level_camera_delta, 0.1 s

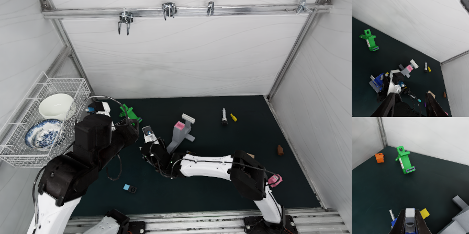R -127 712 459, -39 36 85, 90 -3 43, 11. L -148 463 352, 23 44 87, 82 -56 7, 45. Camera 875, 0 77 64, 100 1 0

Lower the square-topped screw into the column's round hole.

R498510500500499501489 L500500500500500500501
